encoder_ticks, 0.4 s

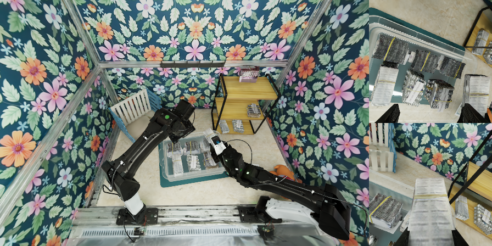R joints 52 64 36 7 34 -7, 292 -90 215, 92 26 -30, 35 -88 32, 42. L joints -41 97 111 -77 -7 -68, 308 73 281, 41 -20 -89, 42 -83 37, 73. Camera -120 73 885, 63 -1 -77, -1 -100 0
2637,2774,2458,2129,2435,1967,42,1586,3149,3314,1167,1973,1271,73

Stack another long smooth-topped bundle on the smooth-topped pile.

2745,2842,2511,2158,2515,1930,28,1572,3153,3308,1215,1976,1232,73
